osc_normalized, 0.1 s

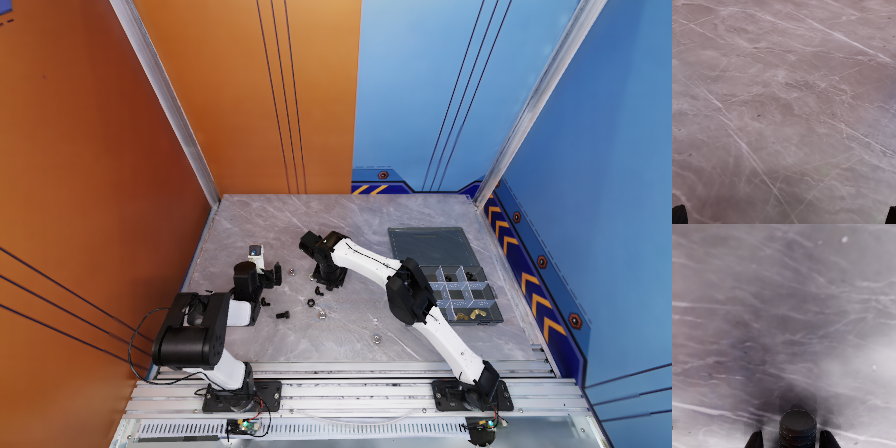R 335 76 15, 9 0 -100, -29 -96 -3, 30. L 377 305 70, 90 1 -44, -1 -100 -5, 95. Camera -123 56 875, 65 0 -76, 0 -100 0

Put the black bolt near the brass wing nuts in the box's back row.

[0.002, 0.000, -0.003, -0.002, -0.001, 0.009, 0.44, 0.000, 0.000, 0.000, 0.000, 0.000, 0.000, -0.98]
